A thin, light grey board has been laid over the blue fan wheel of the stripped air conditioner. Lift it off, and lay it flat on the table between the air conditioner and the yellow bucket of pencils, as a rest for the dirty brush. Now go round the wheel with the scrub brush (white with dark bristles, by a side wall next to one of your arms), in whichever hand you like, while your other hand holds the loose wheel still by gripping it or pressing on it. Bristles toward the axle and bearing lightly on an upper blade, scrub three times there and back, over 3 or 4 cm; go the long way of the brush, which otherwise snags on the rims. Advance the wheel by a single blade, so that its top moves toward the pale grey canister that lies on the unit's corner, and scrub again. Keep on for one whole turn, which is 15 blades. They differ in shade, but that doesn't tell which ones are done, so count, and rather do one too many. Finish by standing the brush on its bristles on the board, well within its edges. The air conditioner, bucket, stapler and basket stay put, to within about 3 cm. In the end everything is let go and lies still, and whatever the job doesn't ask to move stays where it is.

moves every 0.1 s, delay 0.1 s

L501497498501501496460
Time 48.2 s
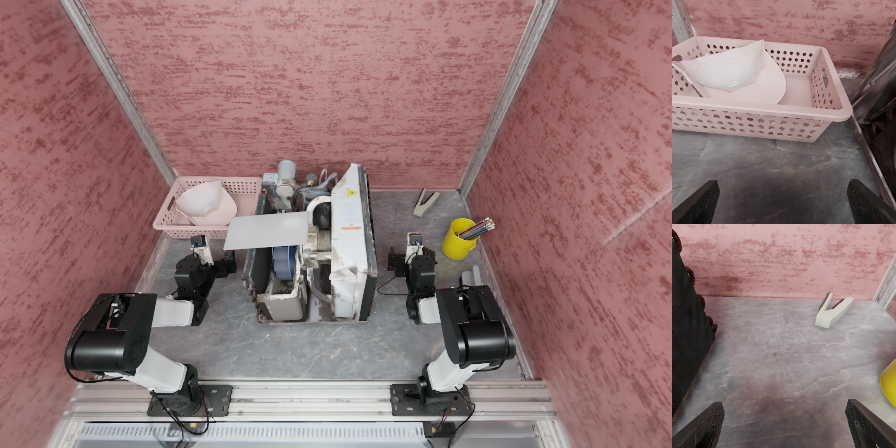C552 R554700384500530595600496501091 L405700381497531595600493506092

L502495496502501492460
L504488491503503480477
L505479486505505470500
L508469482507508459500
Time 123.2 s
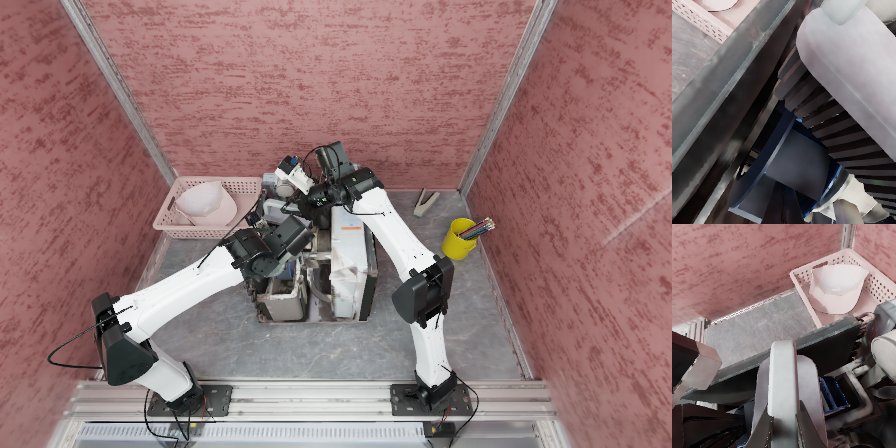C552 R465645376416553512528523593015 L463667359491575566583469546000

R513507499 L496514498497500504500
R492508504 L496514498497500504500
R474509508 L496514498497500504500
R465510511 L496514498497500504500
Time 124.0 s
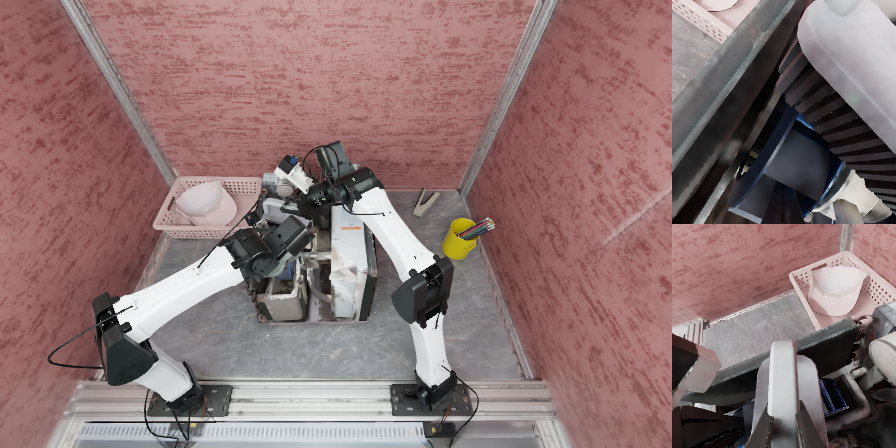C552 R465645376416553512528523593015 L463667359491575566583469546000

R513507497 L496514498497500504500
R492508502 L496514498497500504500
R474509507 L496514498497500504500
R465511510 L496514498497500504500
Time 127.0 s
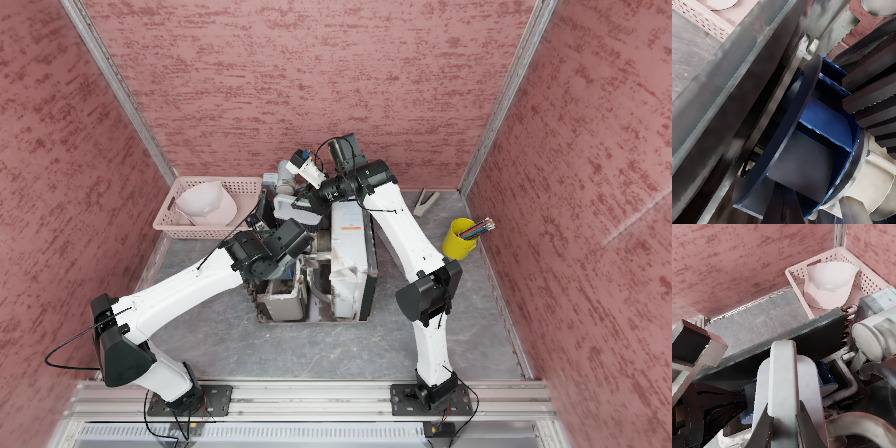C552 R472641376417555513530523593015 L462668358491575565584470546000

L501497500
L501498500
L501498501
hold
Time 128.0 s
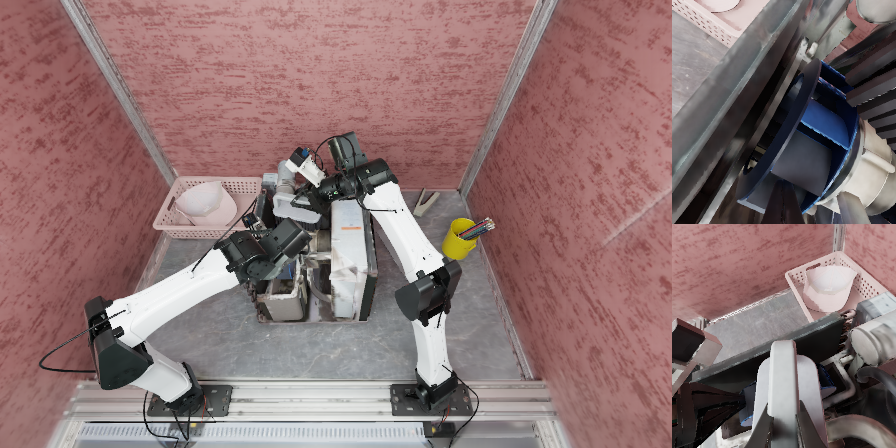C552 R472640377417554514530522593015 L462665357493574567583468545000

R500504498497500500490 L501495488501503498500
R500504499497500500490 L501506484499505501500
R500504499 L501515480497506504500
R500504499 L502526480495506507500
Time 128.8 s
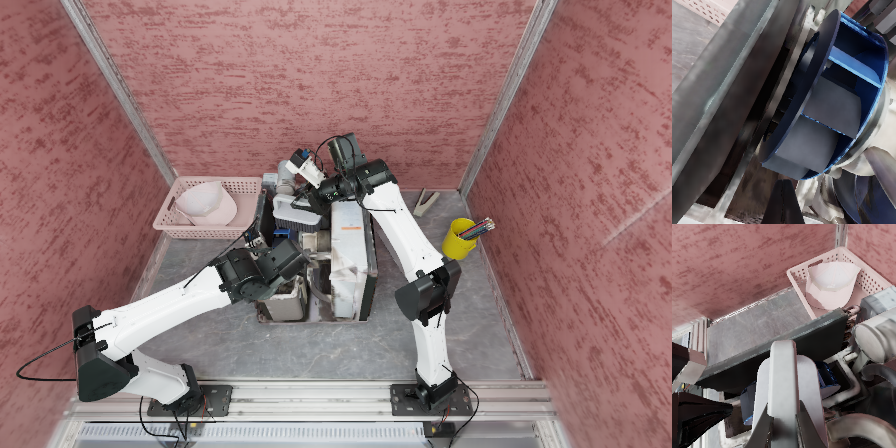C552 R472641376417554512530525592015 L462670348495576564588473539000

L503513512497497504500
L503506513499497502500
L502498515501496500500
L502491516502496497500
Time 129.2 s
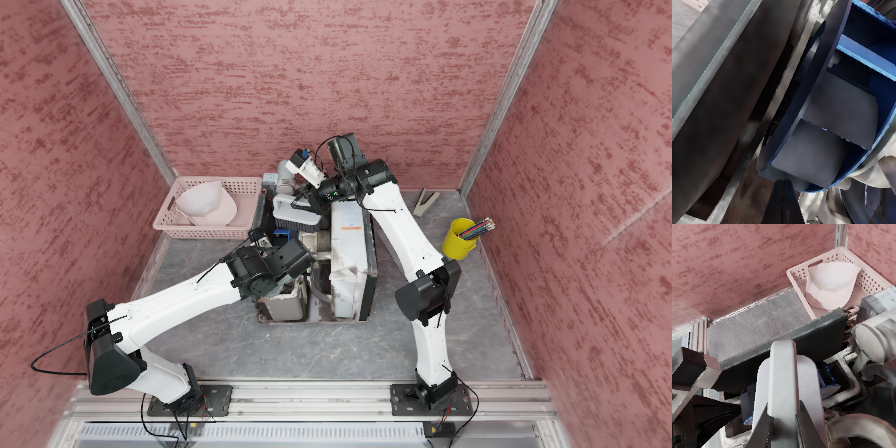C552 R472641376417554512530525592015 L462673350491578563589477540000

L502487517503496496500
L502487518503496496500
L502488520503495497500
L503494519502496498500
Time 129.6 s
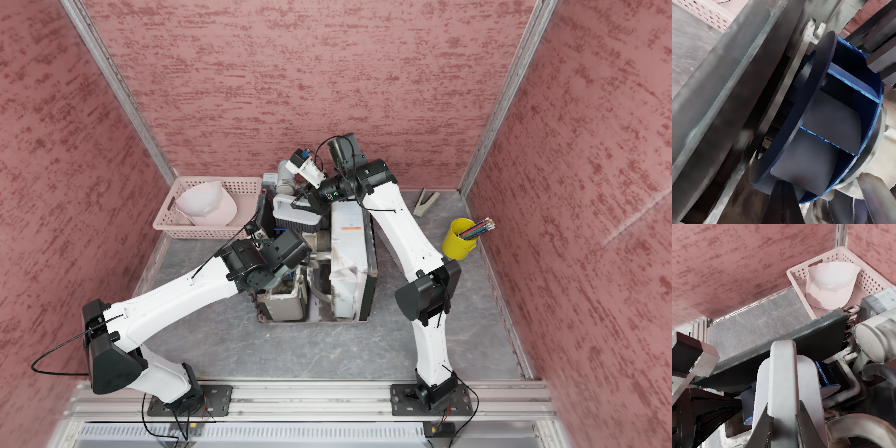C552 R472641376417554512530525592015 L462668354493576565585471543000

L503500518500496500500
L501508513499497502500
L501512511498498503500
L501511507498498503500
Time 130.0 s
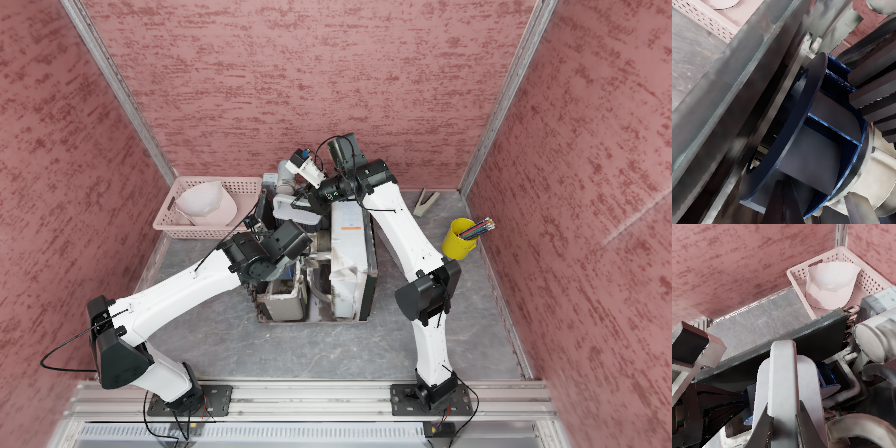C552 R472641376417554512530525592015 L462668357491575565584471545000

L501510507498499503500
L501509506498499502500
L501507506
L501507506
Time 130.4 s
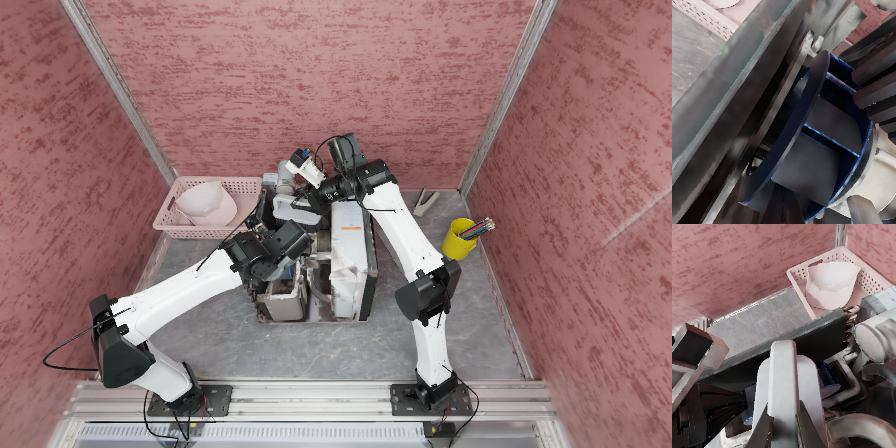C552 R472641376417554512530525592015 L462668357491576565584472546000

L501507506
L501507506
L501507506
L501508505
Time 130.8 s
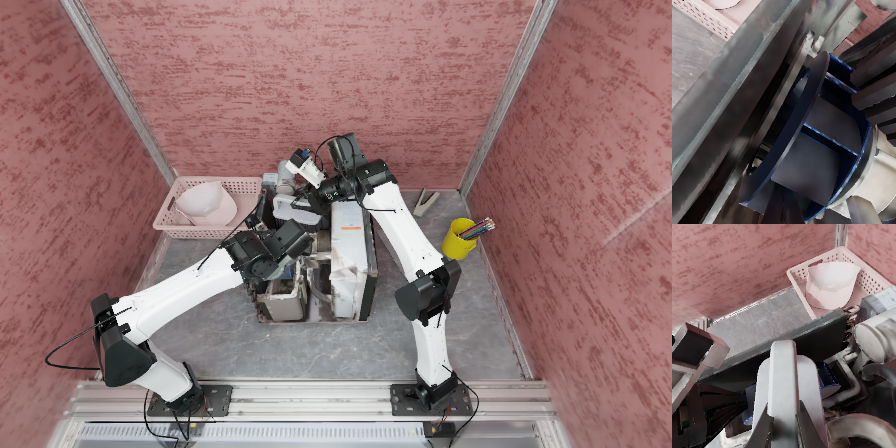C552 R472641376417554512530525592015 L462668358490576564584472546000

L501508505
L501508505
L501508505
L501508505
R500507499 L502507506
R500515498 L502506506
R500515497 L502506506
R501506497503500501490 L502507506
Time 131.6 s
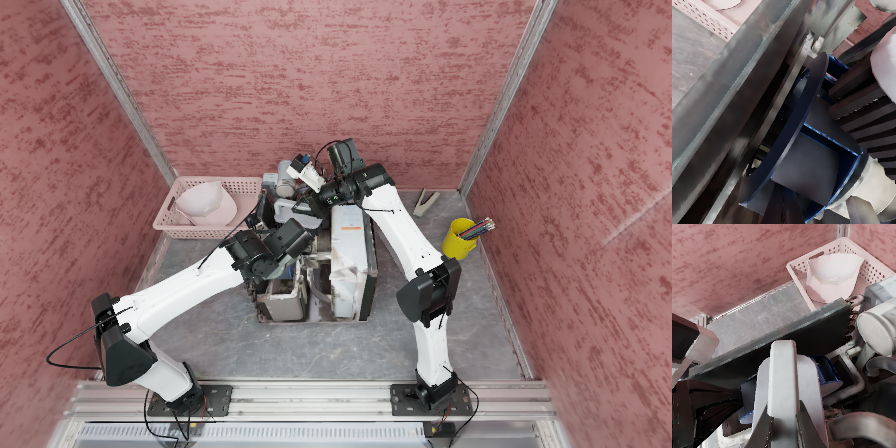C552 R472646376417554511529526592015 L462668358490576564584472546000

R491506500 L502508505
R481506503 L502508505
R472506507 L502508505
R467507510 L502508505
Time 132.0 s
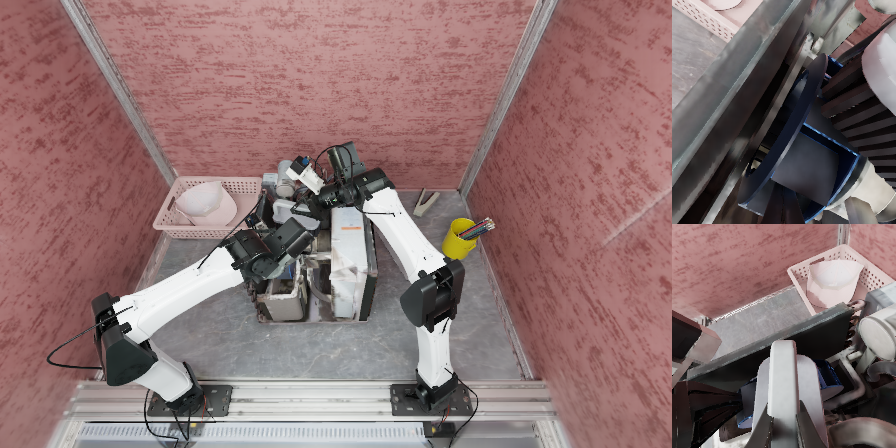C552 R470645376416553512528525593015 L462668358490576564584472546000

R487506506499502498490 L502508505
R509504501499503497490 L502508505
R524504496498503497490 L502508505
R531504492498503497490 L502508505
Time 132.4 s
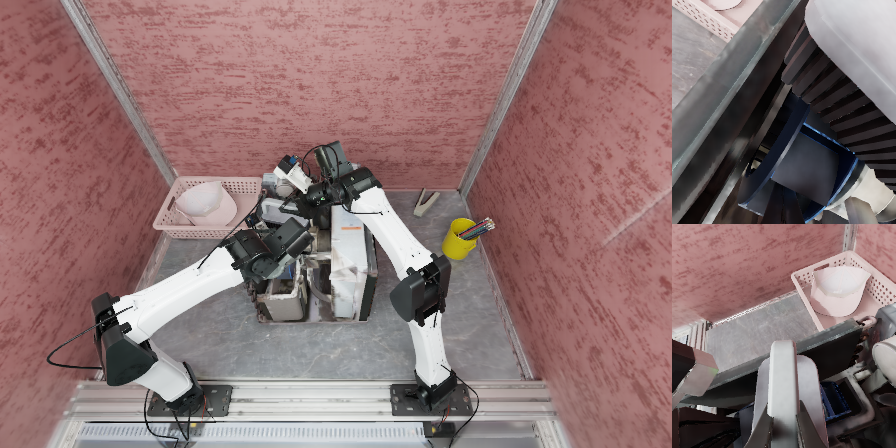C552 R464646377415552511527524593015 L462668358490576564584472546000

R518506496498502497490 L502508505
R499507501498502497490 L502508505
R481507506 L502508505
R473507509 L502508505
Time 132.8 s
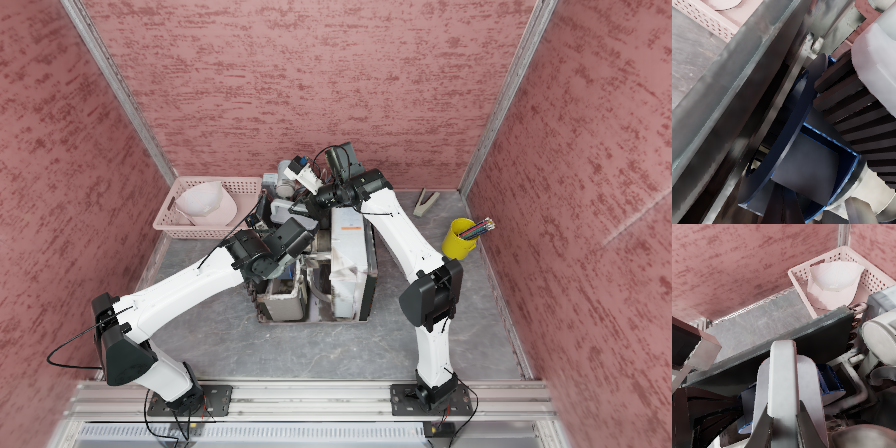C552 R469645376416552512529525592015 L462668358490576564584472546000

R487506505 L502508505
R507504500499502497490 L502508505
R523504496499502497490 L502508505
R531504491499502497490 L502508505
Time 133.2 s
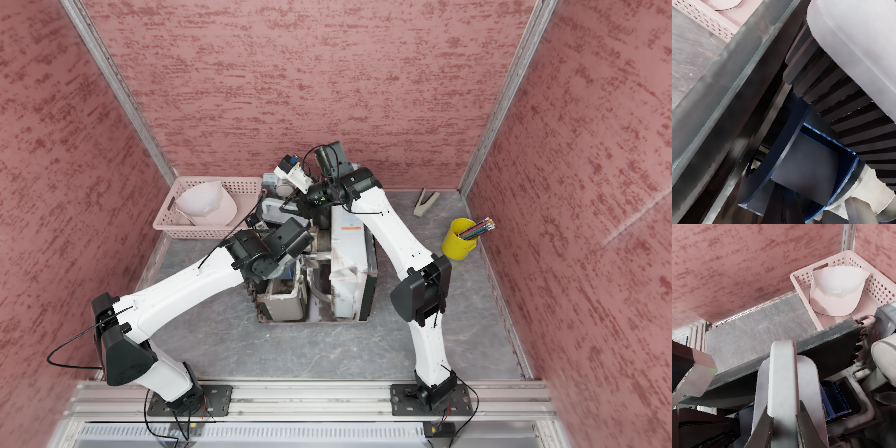C552 R464646377415552511527524593015 L462668358490576564584472546000

R518505495498502497490 L502508505
R499507501498501496490 L502508505
R481507506499500497490 L502508505
R473507509 L502508505
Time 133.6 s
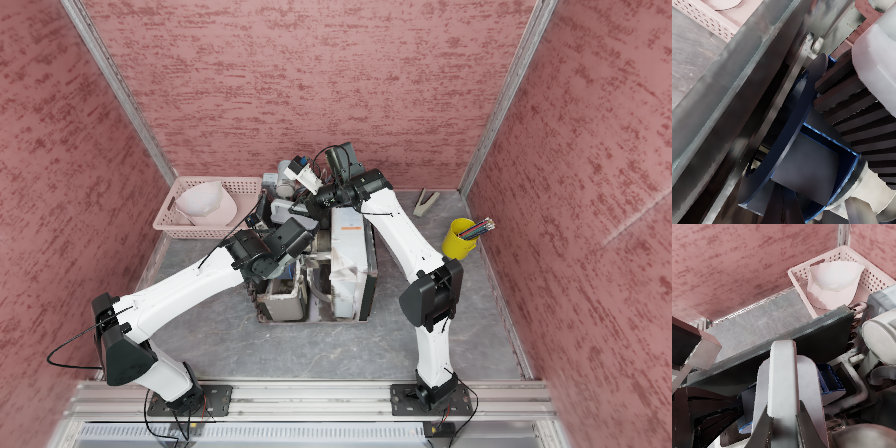C552 R468646376416553512529525592015 L462668358490576564584472546000

R489505504 L502508505
R507504499499502497490 L502508505
R523504495499503497490 L502508505
R530504491499502497490 L502508505
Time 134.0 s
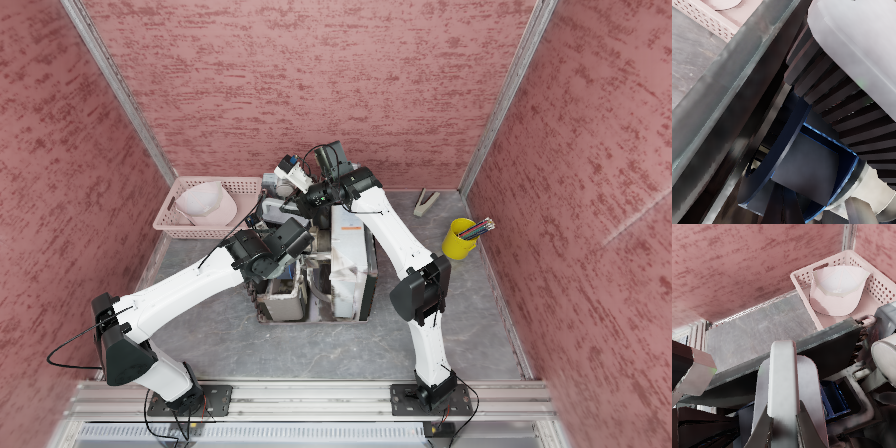C552 R464646377415552511527524593015 L462668358490576564584472546000

R528496494498502497490 L502508505
R519487499498501497490 L502508505
R508487500 L502504504501499500500
R503491499 L503501503502500499500
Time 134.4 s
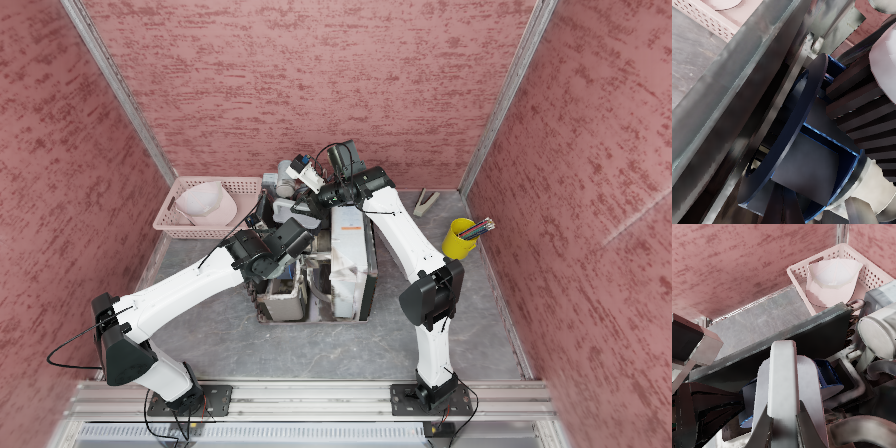C552 R471643376416553512530525592015 L462668358490576564584472546000

R502502498 L503498502
R502506500 L503496500502500497500
R501504501 L503496500502500497500
R501503502 L503496500502500498500
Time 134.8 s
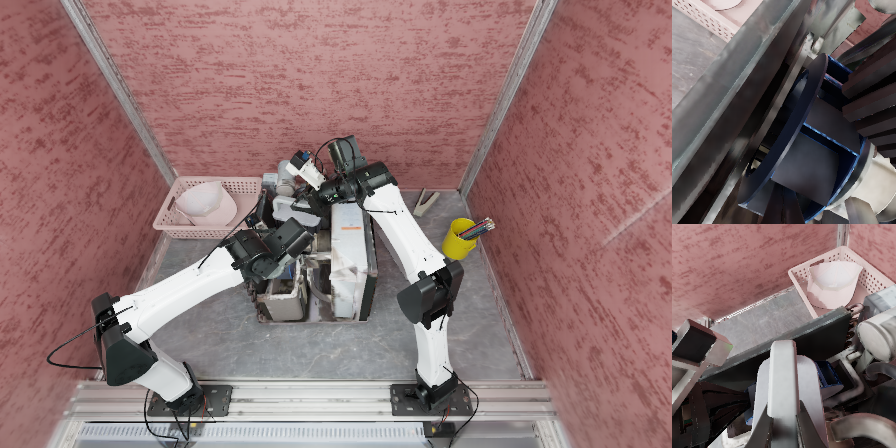C552 R472642375417554512529526592015 L462668358490576564584472546000

R500502503 L503496500502501498500
R500501503 L503496500502501498500
R500499502 L503496501502500498500
R501496501 L503496501502500498500
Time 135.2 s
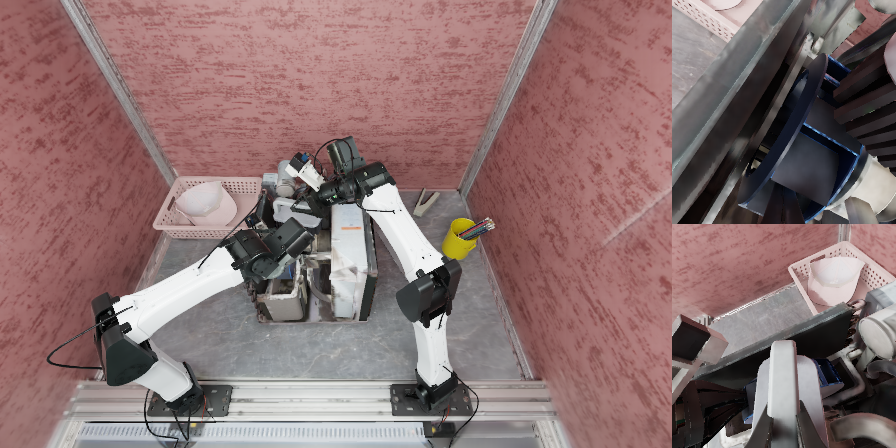C552 R471643375417555511529526592015 L462668358490576564584472546000

R501495500 L503496500502500498500
R501495500 L503496500502501498500
R500497500 L503496501502500498500
R500498499 L502497500
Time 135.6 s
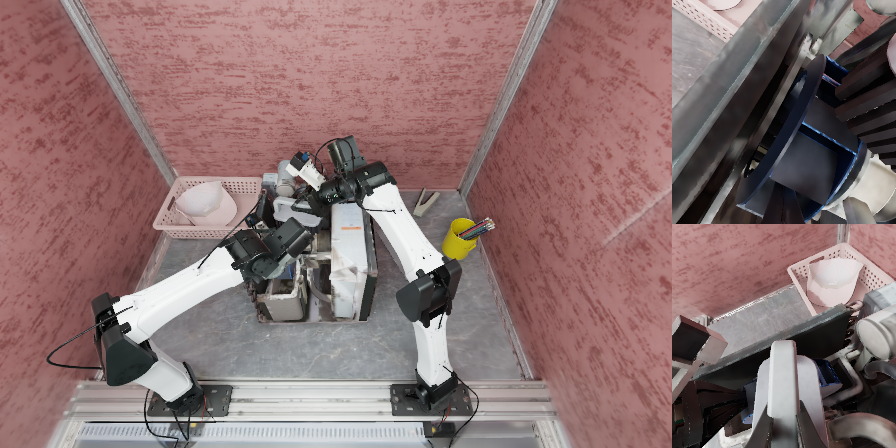C552 R472643376417555511529525592015 L462667358490576565584471546000

L500499498
L498500497
L497500497
L496500498
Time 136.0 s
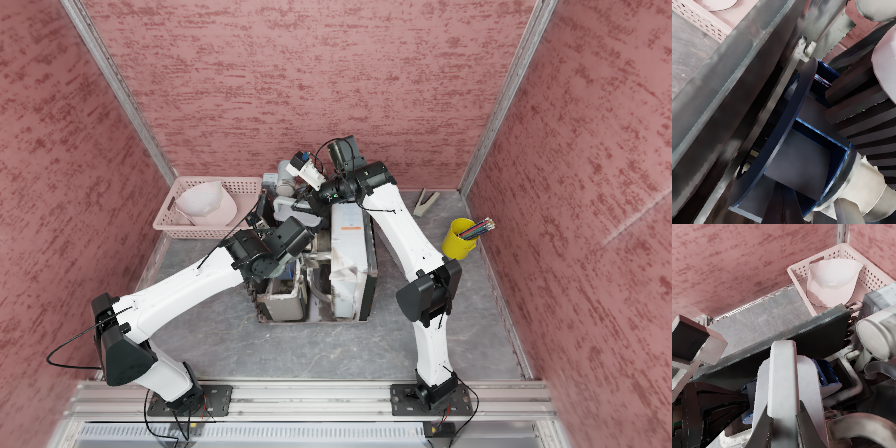C552 R472643376417555511529525592015 L463667359492575566583469546000

R500496500 L496499497
R499493501 L496499496500501501500
R499493501 L497495492501502499500
R499499501 L498491489502503498500
R499509501497500498490 L500493482501505499500
R499511501497501498490 L502499475500507500500
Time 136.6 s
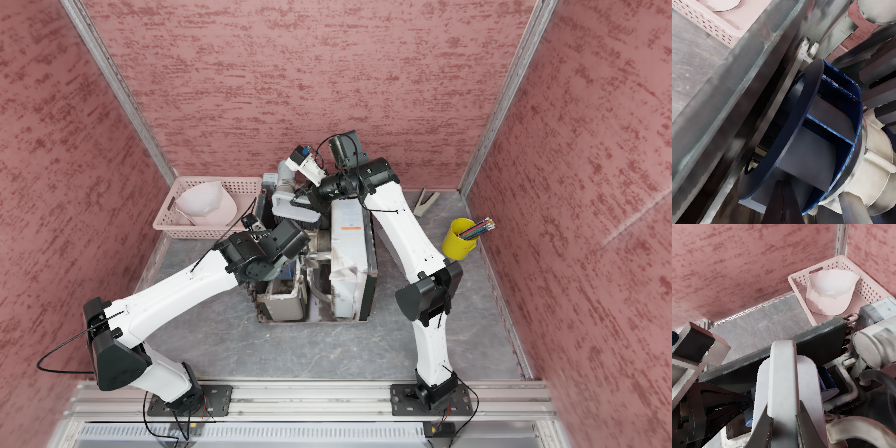C552 R472638375416553513529523593015 L462665356494574567583467544000

R499511502497501498490 L502515474497507504500
R499510502497501498490 L501527477495507508500
R499509502 L501525490495504508500
R499508502 L501518500496501506500
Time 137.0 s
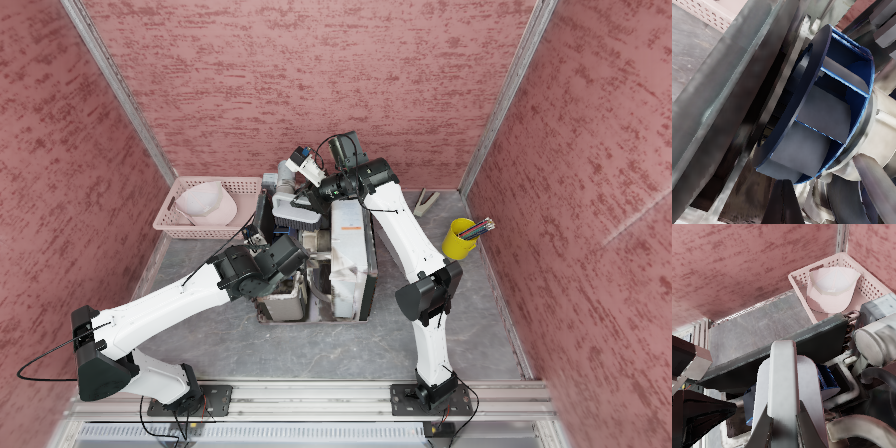C552 R472639375416553512529524593015 L462669349495576565587471539000

R499506501 L502511508498498504500
R500504501 L503511511498498504500
L503505513499497502500
L502497515500497500500
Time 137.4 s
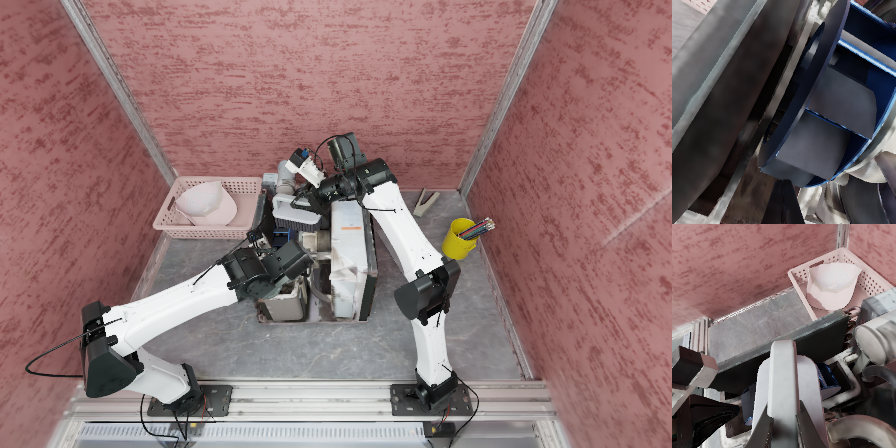C552 R471641376417554512529525592015 L462673349492577563588476540000

L502488517502496498500
L502486517503497497500
L502488517502497497500
L502489517502496498500
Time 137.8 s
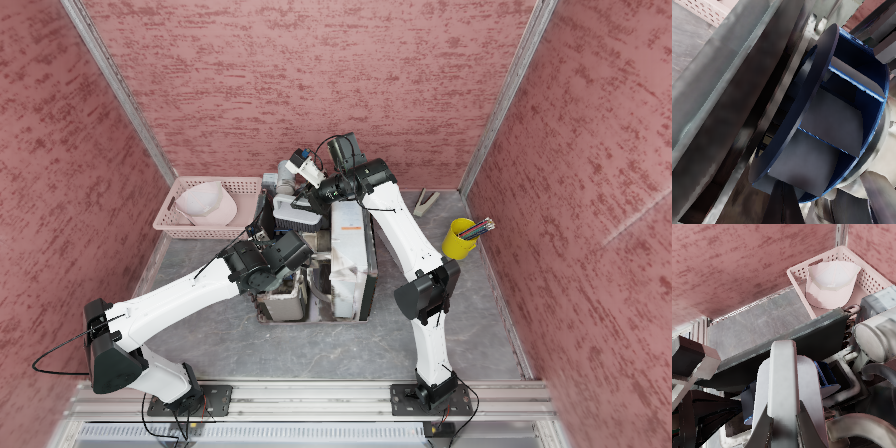C552 R472641376417555512530525592015 L462670354492576565586472543000

L503493517501497499500
L503499516500497500500
L500506513499497502500
L500510510498498503500
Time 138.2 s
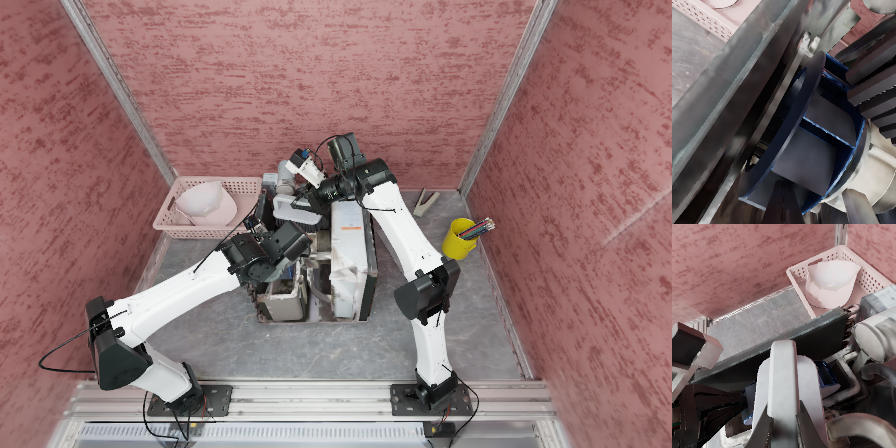C552 R472641376417555512530525592015 L462667357492575565584470545000

L501509508498499503500
L501509507498499503500
L501507507498499502500
L501507507
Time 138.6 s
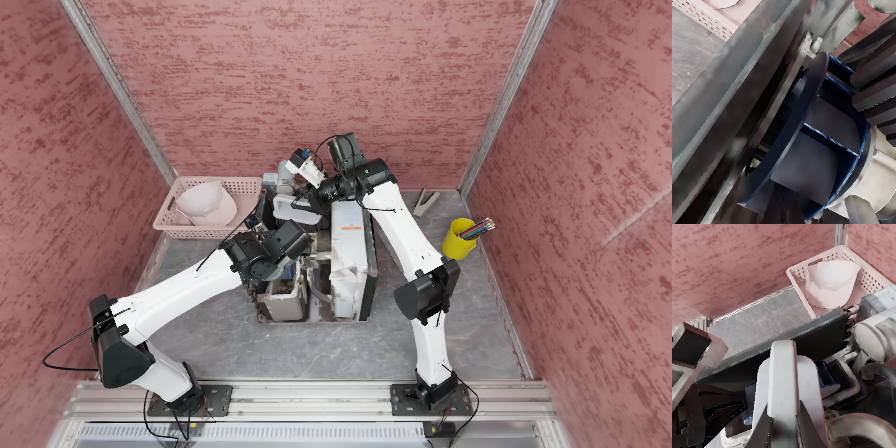C552 R472641376417555512530525592015 L462668358491575565584471546000

L501507507
L501507507
L501507506
L501508505
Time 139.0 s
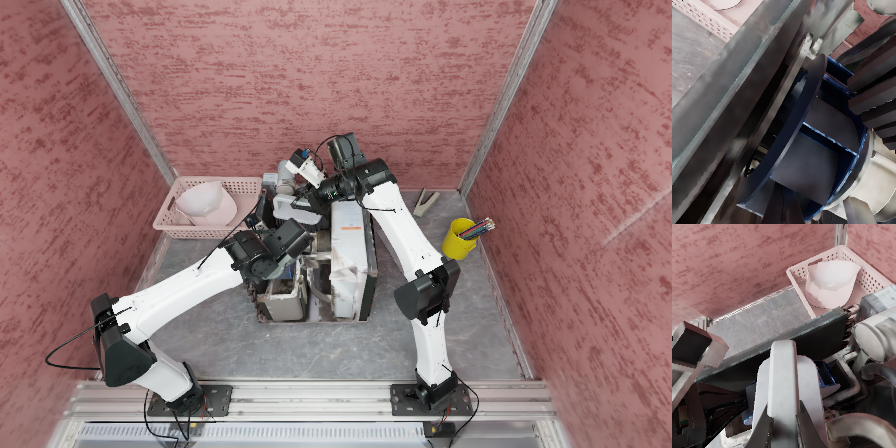C552 R472641376417555512530525592015 L462668358490576565584471546000

L501508504
L501509504
L501509504
L501509504
L501509504
R500507498 L501509504
R500514497 L501509504
R500518496 L501509504
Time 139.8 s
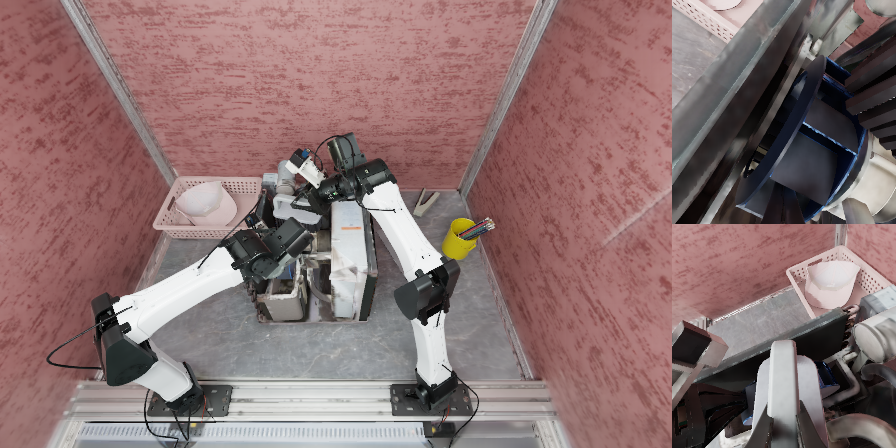C552 R472643376418555512530526592015 L462668358490576565584471546000

R501508495503500502490 L501509504
R492506497 L501510503
R482506501 L501509503
R473506504 L501510503
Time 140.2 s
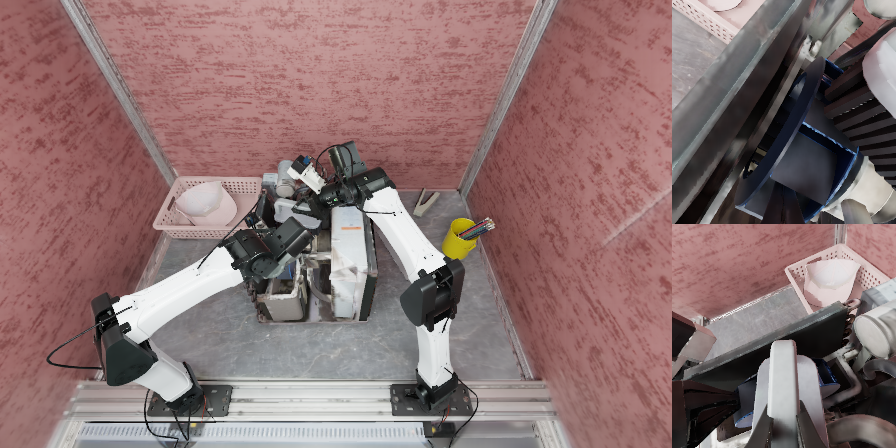C552 R471646376417554513530524592015 L462667358490576565584471547000

R468506507 L501510503
R487505503 L501510503
R509503497 L501510503
R525503491498501498490 L501510503
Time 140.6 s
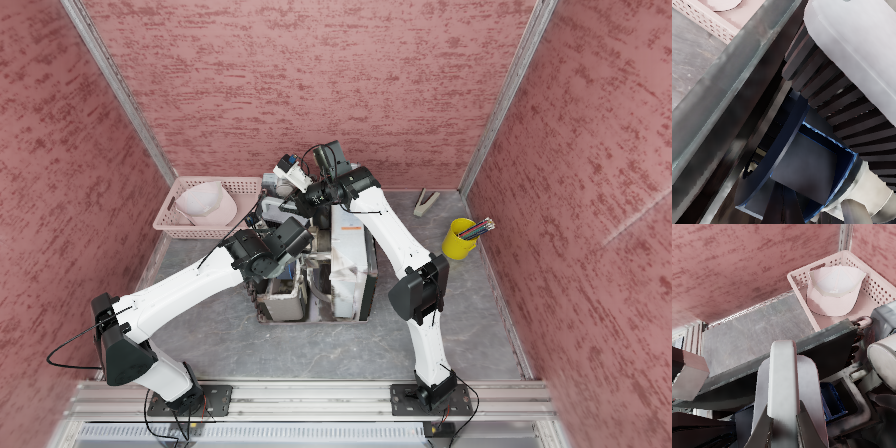C552 R463646378416553512528523593015 L462667359490575565584471547000

R533503486498501498490 L501510503
R519504491497500497490 L501510503
R499505496498500497490 L501509503
R481506500 L501510503
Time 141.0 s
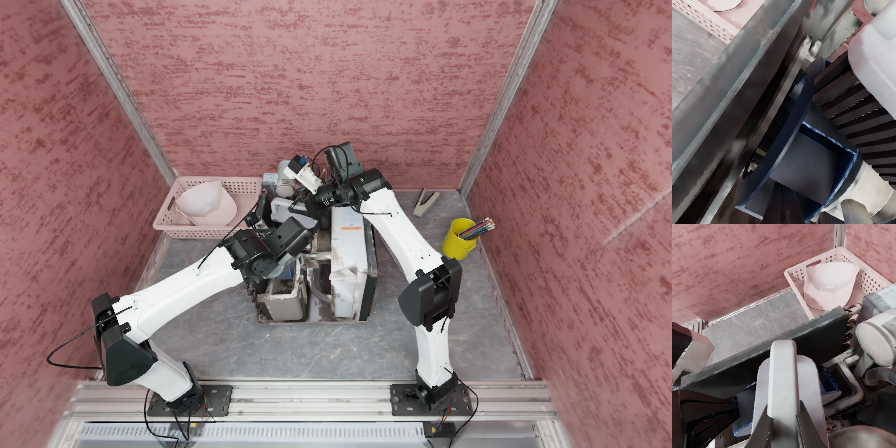C552 R469646377416553514531524592015 L462667359490575565584471547000

R472506504 L501510503
R488504499 L501510503
R508503495 L501510503
R526503490 L501510503
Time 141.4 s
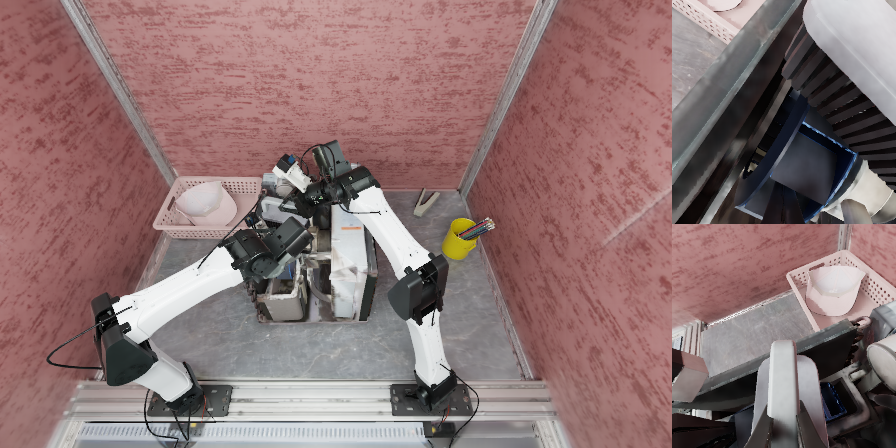C552 R463646378416553513529523593015 L462667359490575565584471547000

R534503486497500498490 L501510503
R520504491497500498490 L501510503
R499505496 L501510503
R480505499 L501510503
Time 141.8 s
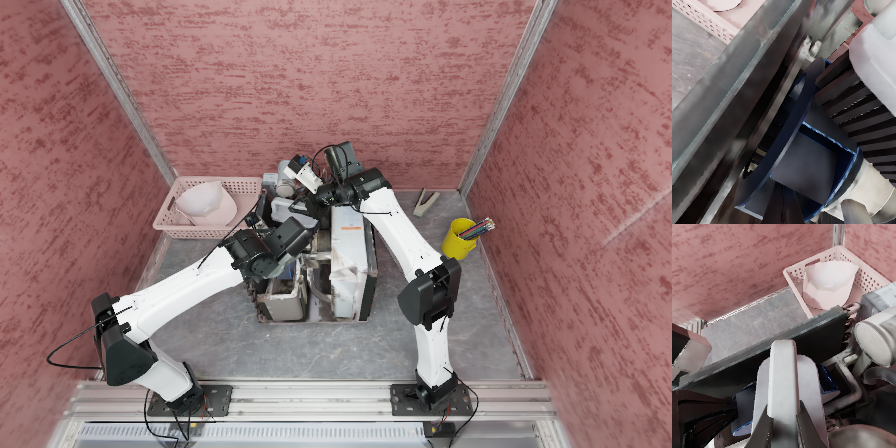C552 R470646377417554514531524592015 L462667359490575565584471547000

R471505503 L501510503
R487504499 L501510503
R508504494 L501510503
R526503489 L501510503
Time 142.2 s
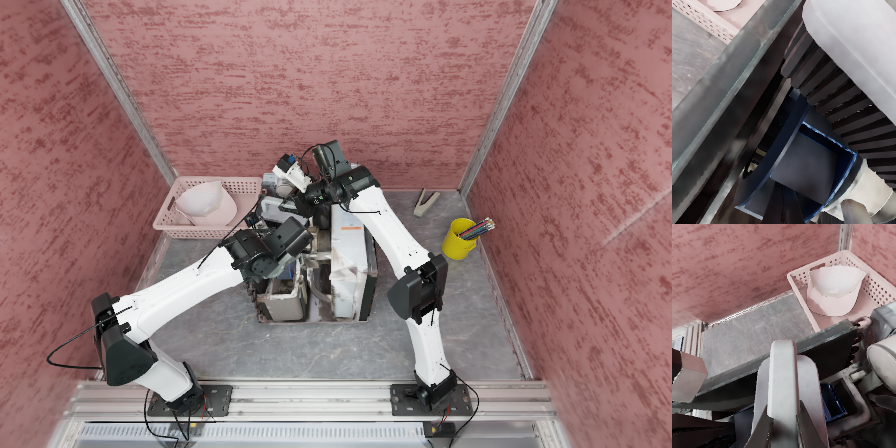C552 R463646378416553512528523593015 L462667359490575565584471547000

R534502485498501498490 L501510503
R529491489497500497490 L501510503
R518480494498499498490 L501510503
R508481495 L502506502499500501500
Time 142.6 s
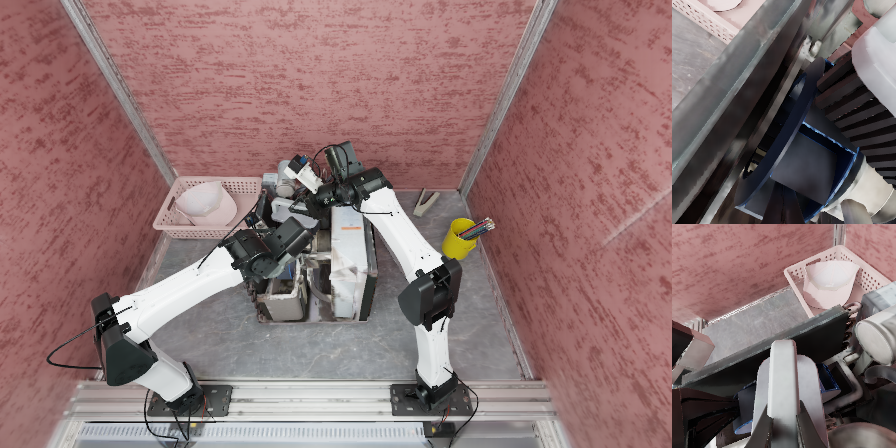C552 R471643377417554514531524592015 L462667359490575565584471547000

R504491494 L502503500500501500500
R504506493496498498490 L502500499501501499500
R503508496497498498490 L503498498
R502505498 L503498498
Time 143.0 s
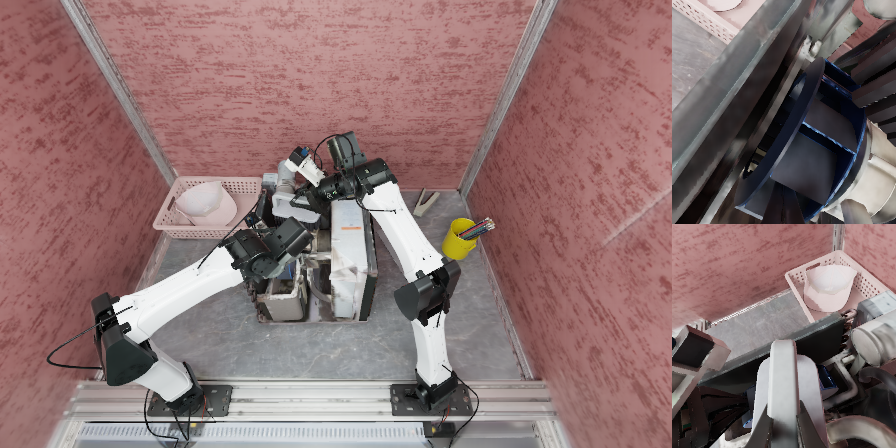C552 R471640376417554514531524592015 L462667359490575565584471547000

R501502498 L502498498
L502498498
L503498498
L502498498
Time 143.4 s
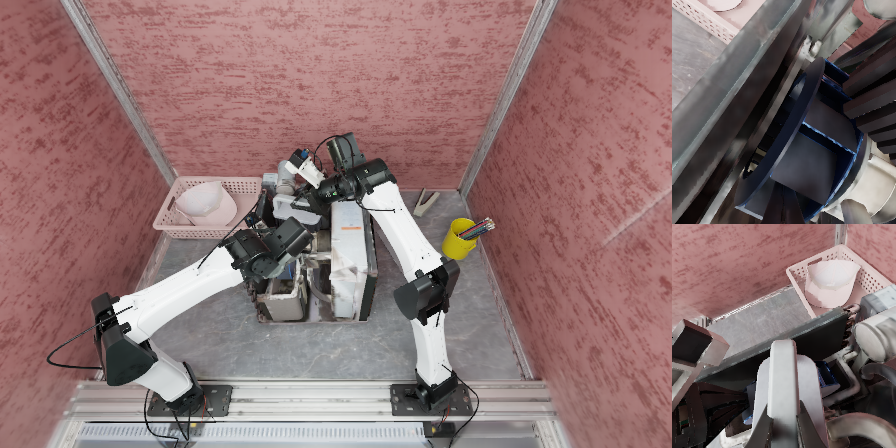C552 R472641376417555512530525592015 L462667359490575565584471547000

L502498498
L502498498
L502498498
L502498499
